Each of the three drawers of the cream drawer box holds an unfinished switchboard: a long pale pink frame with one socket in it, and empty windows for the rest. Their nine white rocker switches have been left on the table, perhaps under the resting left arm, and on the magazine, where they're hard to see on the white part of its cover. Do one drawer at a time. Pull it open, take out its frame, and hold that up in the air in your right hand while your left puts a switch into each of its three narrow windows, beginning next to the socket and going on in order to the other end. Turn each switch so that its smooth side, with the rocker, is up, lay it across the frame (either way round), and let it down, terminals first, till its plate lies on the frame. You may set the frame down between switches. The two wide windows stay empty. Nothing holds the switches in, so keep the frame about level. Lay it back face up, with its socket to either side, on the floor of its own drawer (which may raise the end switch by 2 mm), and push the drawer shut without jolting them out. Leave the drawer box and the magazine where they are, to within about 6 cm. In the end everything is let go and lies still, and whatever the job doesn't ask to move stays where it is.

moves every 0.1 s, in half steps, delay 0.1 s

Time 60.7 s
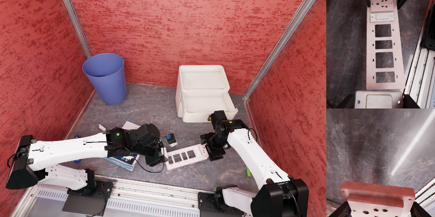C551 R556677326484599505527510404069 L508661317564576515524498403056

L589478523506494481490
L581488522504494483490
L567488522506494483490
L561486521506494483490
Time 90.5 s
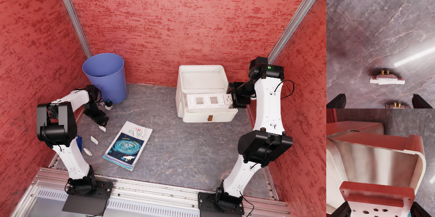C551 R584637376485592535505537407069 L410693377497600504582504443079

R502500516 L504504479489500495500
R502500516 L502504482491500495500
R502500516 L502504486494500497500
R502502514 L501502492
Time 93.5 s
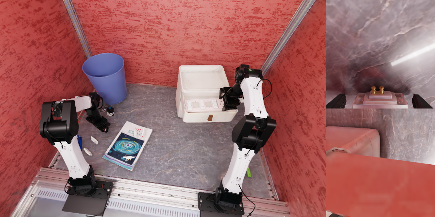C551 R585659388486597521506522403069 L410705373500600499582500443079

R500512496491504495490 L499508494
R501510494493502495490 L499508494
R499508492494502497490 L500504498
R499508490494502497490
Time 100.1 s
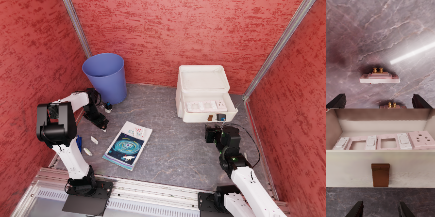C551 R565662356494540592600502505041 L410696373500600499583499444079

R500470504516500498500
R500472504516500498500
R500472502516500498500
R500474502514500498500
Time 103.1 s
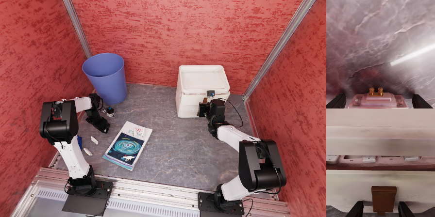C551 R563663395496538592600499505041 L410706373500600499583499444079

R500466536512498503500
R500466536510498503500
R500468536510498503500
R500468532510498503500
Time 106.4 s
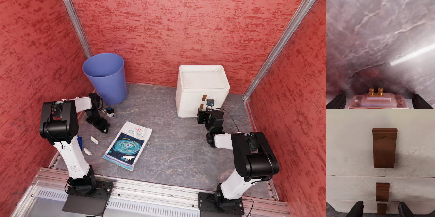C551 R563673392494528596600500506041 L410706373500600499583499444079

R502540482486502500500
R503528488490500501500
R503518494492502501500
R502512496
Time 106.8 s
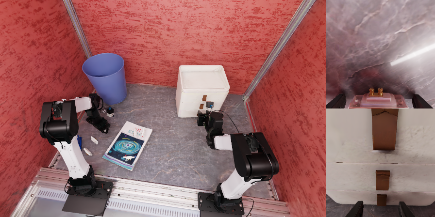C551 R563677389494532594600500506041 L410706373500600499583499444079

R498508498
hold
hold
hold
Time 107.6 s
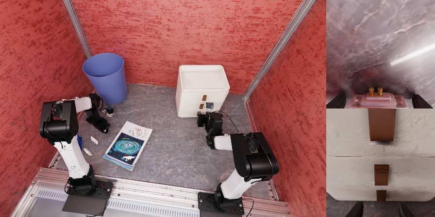C551 R564678389495534594600501505041 L410706372500600499583499444079

R499496512502500500495 L499488506
R499496524504500500495 L499476510504500500500
R498492532 L499470508
R498482536506500499500 L500468500
R498476532508498501500 L502464496
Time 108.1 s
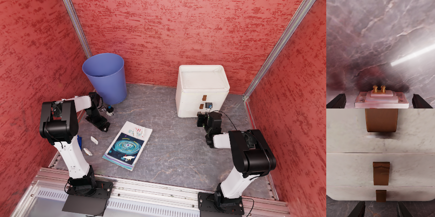C551 R563680392495536593600500505036 L410704373500600499583499444079

R499480528506500499500 L500456498502500500500
R499488524 L500450500
R499490522 L500448500504500500500
R500490520 L502460498
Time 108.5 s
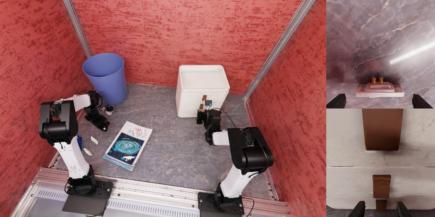C551 R563679395495534594600500505036 L410700373500600497583499444079

R500490520 L502470498
R500490520 L502478498
R501488522 L500480500
R500488518 L500480502
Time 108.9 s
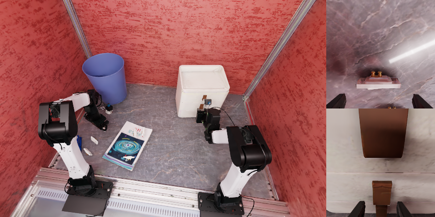C551 R563680397495534594600500505036 L410699372500600496583498444079

R499490512 L500484504
R501490508 L500490504
R501490508
R501490508502500500463
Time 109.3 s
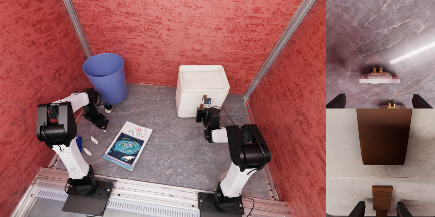C551 R563680397495534594600500505036 L410696373500600499583499444079

R501490508502498500463
R501490506502498500481
R497490506502498500480
R497492506502498500480
R499492506
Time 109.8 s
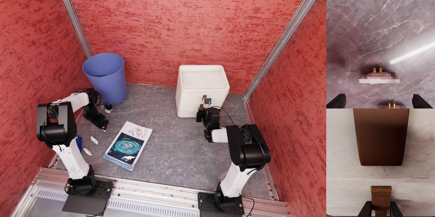C551 R563680398496535594600501505020 L410696373500600499583499444079

R499492506
R500492486
R500492468
R503492439
R503494409
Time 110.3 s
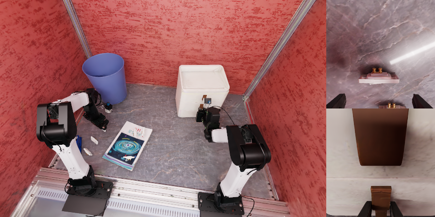C551 R563680396495535594600501505020 L410696373500600499583499444079

R503494421
R502492419
R504492417
R504492429
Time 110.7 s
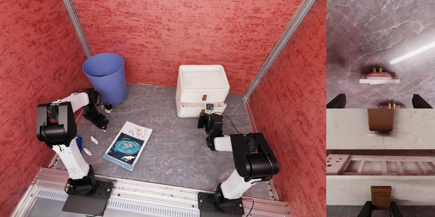C551 R564680384495535593600501505020 L410696373500600499583499444079

R504492433
R503490439
R504492433
R502492435
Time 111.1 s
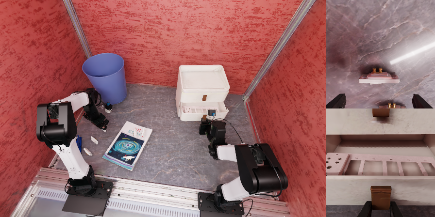C551 R564680375495536593600501505020 L410696373500600499583499444079

R502490447
R502490453
R502490466
R500490468
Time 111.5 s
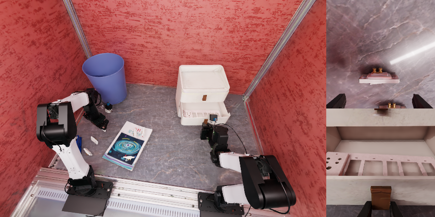C551 R565680369495536593600501505020 L410696373500600499583499444079

R500490470506500499490
R500490470506500499490
R500490470506500499490
R500490470506500499490
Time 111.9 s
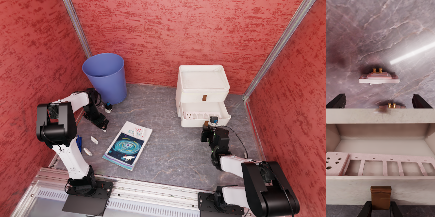C551 R565680366494536593600501505020 L410696373500600499583499444079

R500490470506500499490
R501490474508500499490
R500490480508502499490
R500488486508502499490
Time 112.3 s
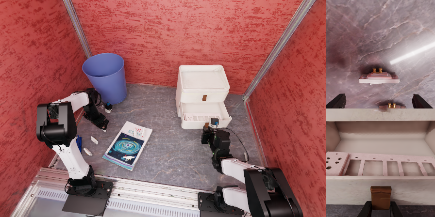C551 R565680364494537593600501506020 L410696373500600499583499444079

R501488488508502499490
R501488488508500499490
R501488488508500499490
R501488490508500499490
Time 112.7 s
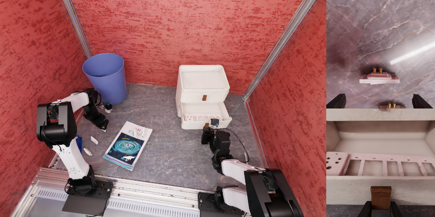C551 R565680363495536593600501505020 L410696373500600499583499444079

R500488496506500499490
R500490500506500499490
R500490502506500499490
R500490502
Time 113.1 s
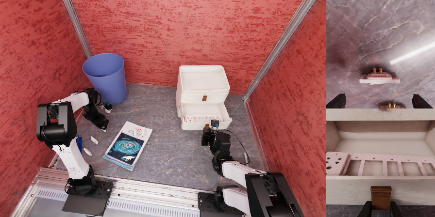C551 R565680362495536593600501505020 L410696373500600499583499444079

R500488504
R500488504
R500488504
R500488504
R500490504
R500490504
R500490504
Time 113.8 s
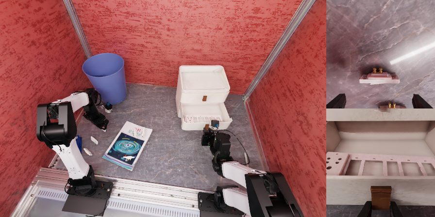C551 R565680362495535593600501505020 L410696373500600499583499444079

R500490504
R500490504504500500520 L500512498
R500492504504500500520 L500522498
R500492504502500500518 L500530498
R499528494488502501500 L501538492
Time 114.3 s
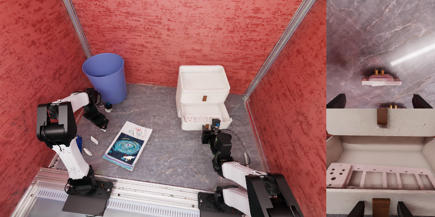C551 R565673363495525597600499506039 L410697374500600501583501444079

R502532480480500498500 L501538488
R502522468479498494500 L501534488
R502524453470494485500 L501530490
R503538445457492479500 L501528490
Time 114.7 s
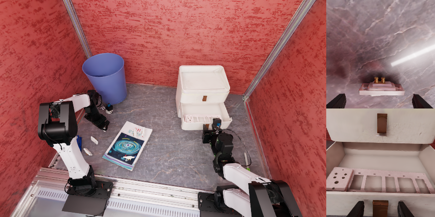C551 R565668361495523597600497506039 L410701374500600501583500444079

R500556450444488470500 L501528488
R499562456437484465500 L500528486
R497564458435480462500 L500528486
R499562456435478462500 L500526486
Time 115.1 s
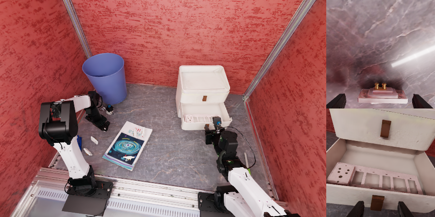C551 R565665358495535593598482512039 L410703374500600501583501444079

R497546458441474461500 L500522486
R497528460447472460500 L500518486
R494514470451470462500 L500514484
R493512477453468461500 L500514484494500501500
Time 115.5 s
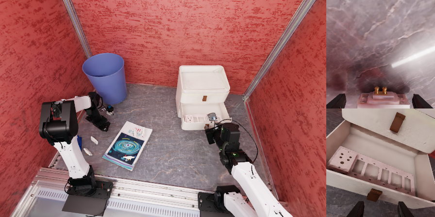C551 R565660357494549587590465526039 L410704375500600502583501444079

R492518487453466461500 L500514484494500501500
R493524491453466463500 L500514484494500501500
R492530499454466465500 L500512484494500501500
R492532501454464465500 L499508490
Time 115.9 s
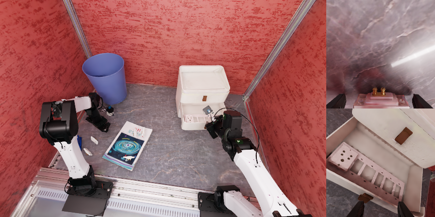C551 R564655361493559580577451542039 L410706373500600500583500444079

R492540503452464468500 L500502496
R492544501452462468500
R492548499450460470500
R492548497448458472500
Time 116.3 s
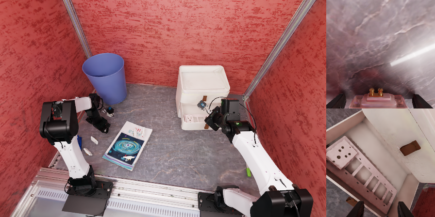C551 R564654369493569572558445560039 L410706373500600499583499444079

R492546497449458474500
R492546497451456476500
R490552497451456478500
R490558499451456480500
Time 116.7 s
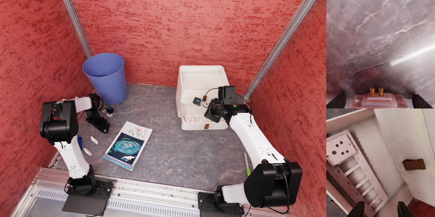C551 R563654377492578561536445575039 L410706373500600499583500444079

R490568499452458484500
R492574497454462487500
R492576485455470491500
R493574477455476495500
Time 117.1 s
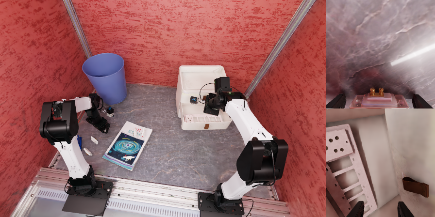C551 R562659384490585552516450585039 L410706373500600499583500444079

R492568471458480499500
R492564467460482501500
R493556461464488502500
R495554458466488502500
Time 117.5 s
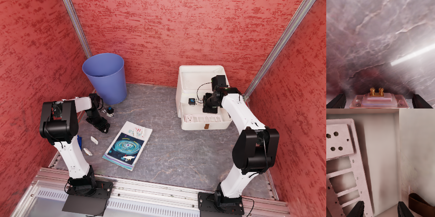C551 R562664387490589545506455589039 L410706373500600499583500444079

R495550460466490502500
R493552463466490504500
R494554464466490504500
R495556460464490504500
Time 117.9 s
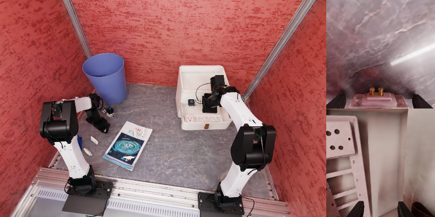C551 R561666388489590543501457590039 L410706373500600499583500444079

R495554462464490502500
R495548460466492504500
R495544456468496506500
R496540450468498506500
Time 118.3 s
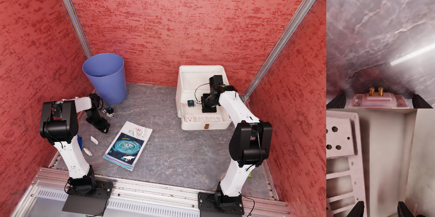C551 R561668389489591540496459591039 L410706372500600499583500444079

R496538450468500506500
R496538450470500506500
R496538452471500508500
R497534456472500505500
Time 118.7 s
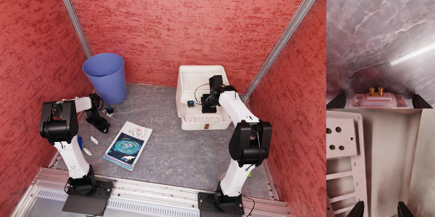C551 R561669388488592538496461592039 L410706372500600499583500444079

R499530460474500505500
R498518466480500502500
R499506474488500501500
R500500482494500501500
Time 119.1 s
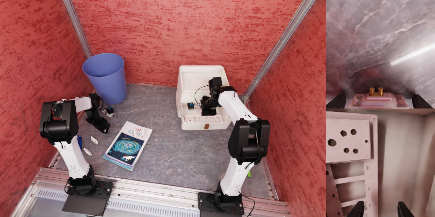C551 R561673385486595530496470595039 L410706372500600499583500444079

R501498490
R502498496
hold
hold
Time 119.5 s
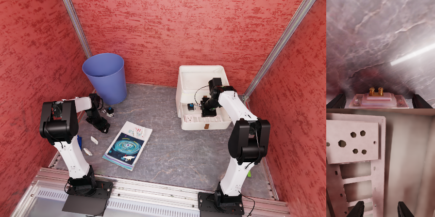C551 R561673384486595528496471596039 L410706372500600499583500444079

hold
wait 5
R500496500
R500496500
R500494500
